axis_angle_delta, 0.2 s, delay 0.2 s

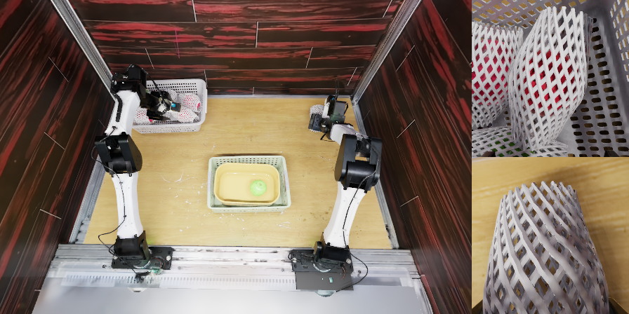R 567 -378 40, 70 -3 -72, -15 -98 -10, 71. L 571 276 110, 36 -39 -84, -87 19 -46, 66. Camera -102 -33 916, 49 2 -87, 2 -100 -2

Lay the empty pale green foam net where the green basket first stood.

right position: -0.1 -0.5 -0.4; rotation: -0.76 0.15 -0.63 1.4; gripper: 6.8
left position: 0.0 0.0 -0.1; rotation: -0.50 0.85 -0.17 0.2; gripper: 6.6
